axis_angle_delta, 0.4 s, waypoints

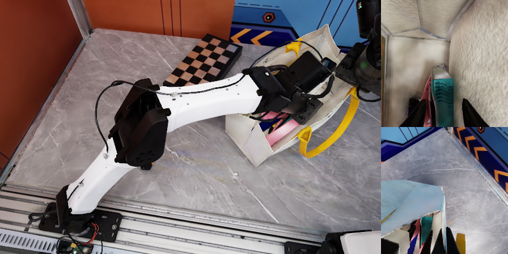R 332 -299 281, 53 -31 -79, -55 -83 -5, 4. L 346 -226 161, 49 -57 -66, -73 -69 5, 47. Camera -120 3 687, 55 9 -83, 16 -99 0

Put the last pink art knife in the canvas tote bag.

right position: 0.0 0.0 0.0; rotation: 0.14 0.79 -0.60 0.1; gripper: 0.0
left position: -3.5 4.7 9.8; rotation: 0.04 0.76 0.65 6.0; gripper: 4.8
